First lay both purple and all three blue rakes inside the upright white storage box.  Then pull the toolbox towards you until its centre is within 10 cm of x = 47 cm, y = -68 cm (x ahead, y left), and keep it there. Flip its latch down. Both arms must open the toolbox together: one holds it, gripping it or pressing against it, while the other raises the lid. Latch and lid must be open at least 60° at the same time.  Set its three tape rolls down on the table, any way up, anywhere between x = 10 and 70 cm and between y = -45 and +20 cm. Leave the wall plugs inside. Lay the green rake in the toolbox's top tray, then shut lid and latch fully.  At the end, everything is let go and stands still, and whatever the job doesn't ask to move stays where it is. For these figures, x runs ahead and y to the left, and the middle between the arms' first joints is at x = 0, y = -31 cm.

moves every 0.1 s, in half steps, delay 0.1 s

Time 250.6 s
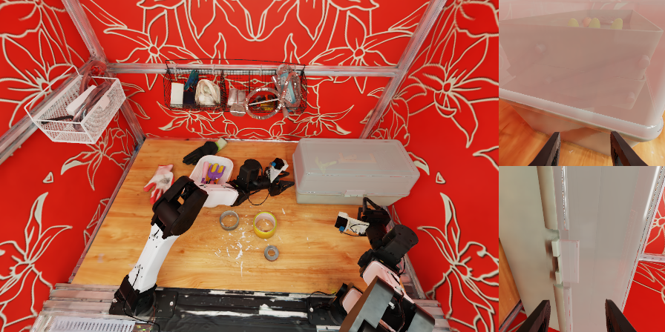C549 R598663353505516599499401516049 L541669386594518529529500404047

R497512497495500505500 L413526558494476509500
L415530561494474509500
L417528561494474509500
R502494500 L417526561494474509500
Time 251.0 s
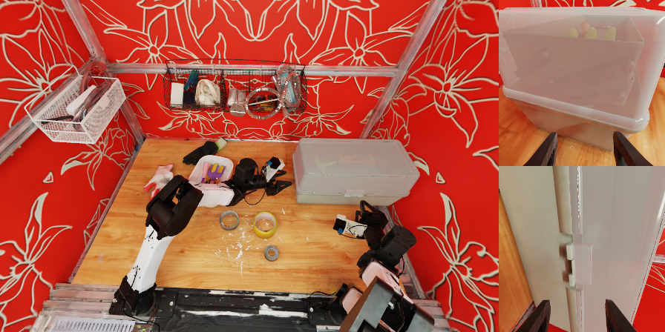C549 R597666352504519598502402519049 L538667385594518528528500404050

R504494501 L419524562494474509500
R504494501 L422526563494474509500
R503494503 L426532565494474509500
R502494502 L430538564494474509500
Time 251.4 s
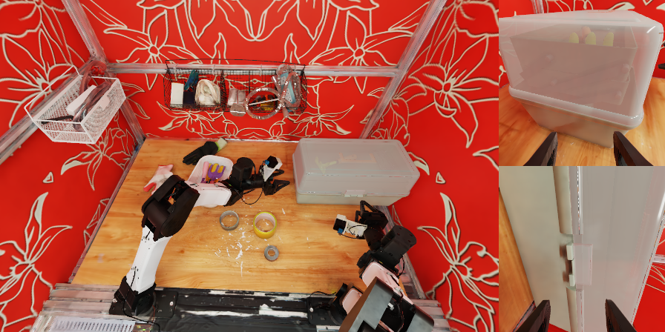C549 R597666352504519598502402519049 L536665384594517528528500404050

R502494502 L430540564493474511500
R504494501 L430540564493474511500
R504494501 L432540567493474511500
R504496501 L439536560494476509500
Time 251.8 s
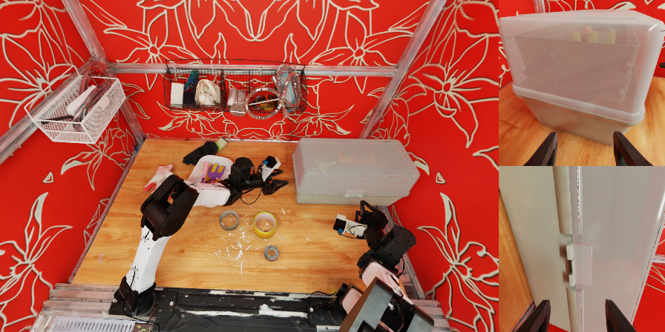C549 R597666352504519598502402519049 L533666386594518530530500405050

R502496502 L457526544494482507500
R502496502 L481520520495490505500
R504496501 L497514503497496505500
R504496501 L500510498
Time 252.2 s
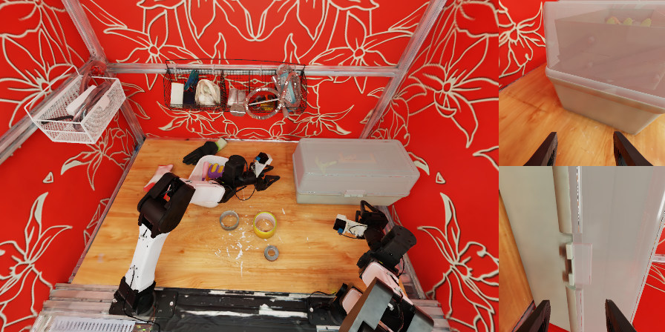C549 R597666352504519598502402519049 L527669393590521538539500408050

R502496500 L500508498
hold
hold
hold
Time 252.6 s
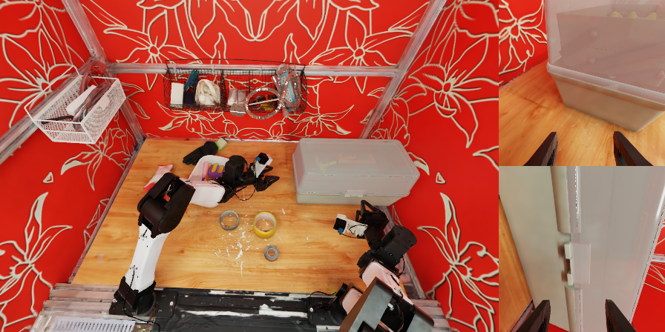C549 R597666352504519598502402519049 L526670393589523539540500408050

hold
hold
hold
hold
